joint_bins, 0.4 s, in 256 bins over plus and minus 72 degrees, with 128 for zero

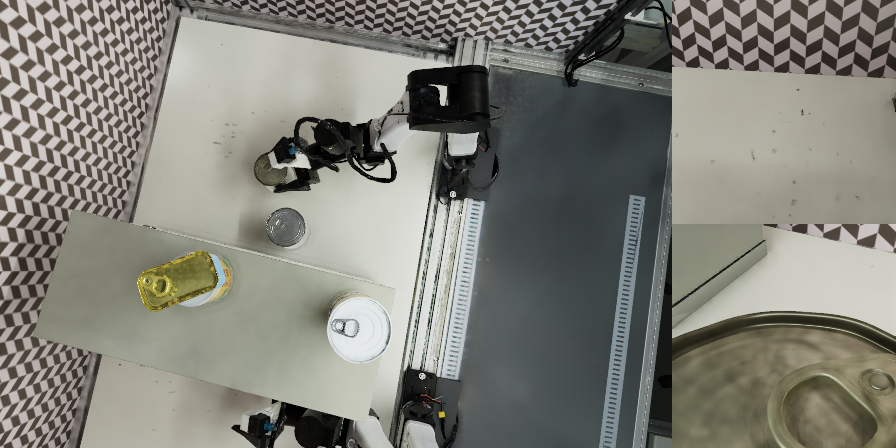R joints 11 102 30 56 -16 -5, 413 -174 87, 84 45 -30, 47 -88 -1, 73. L joints -2 91 14 68 -6 -1, 379 316 120, 98 9 -16, 9 -100 0, 95. Camera 232 4 1038, 3 -9 -100, -98 -18 -1

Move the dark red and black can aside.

129 145 146 128 142 131 86 128 128 128 128 128 128 255
